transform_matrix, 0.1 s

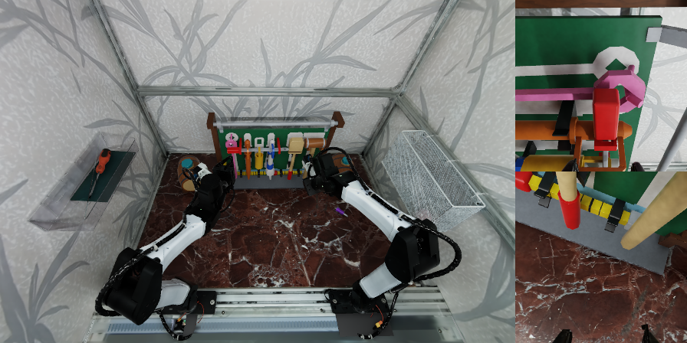R 400 -164 179, 59 9 -80, 34 -93 14, 44. L 412 158 300, 98 -21 -1, 1 0 100, 31. Camera -116 67 883, 64 -1 -77, -1 -100 1
right matrix: 0.735 0.335 0.589 0.400 0.351 -0.932 0.093 -0.164 0.580 0.139 -0.802 0.179; gripper: 0.044
left matrix: 0.215 0.005 0.977 0.412 0.977 -0.001 -0.215 0.158 -0.001 1.000 -0.005 0.300; gripper: 0.031

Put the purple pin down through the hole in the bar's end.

right matrix: 0.769 0.421 0.482 0.383 0.423 -0.899 0.111 -0.200 0.480 0.119 -0.869 0.166; gripper: 0.045
left matrix: 0.214 0.005 0.977 0.412 0.977 0.000 -0.214 0.158 -0.001 1.000 -0.005 0.300
